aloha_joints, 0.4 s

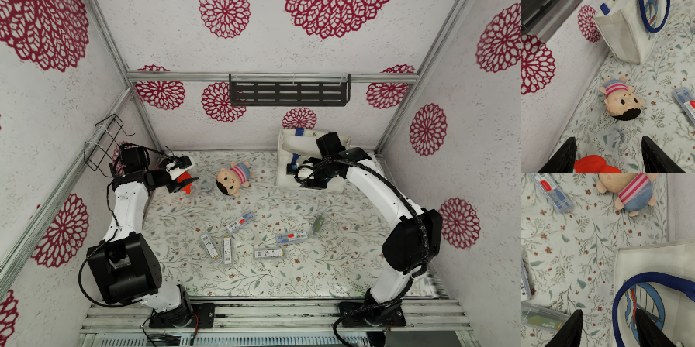R joints 20 103 97 -56 -17 -67, 398 -102 222, 36 43 -83, 92 -4 39, 49. L joints 18 88 75 -36 53 75, 399 296 267, 63 -64 -45, -77 -42 -47, 58. Camera -128 59 886, 64 -1 -77, -1 -100 0
[0.313, 1.538, 1.304, -0.632, 0.929, 1.307, 0.63, 0.353, 1.797, 1.700, -0.979, -0.292, -1.175, 0.53]

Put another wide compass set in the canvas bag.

[0.313, 1.538, 1.304, -0.632, 0.929, 1.307, 0.63, 0.396, 1.665, 1.447, -0.827, -0.379, -1.104, 0.53]
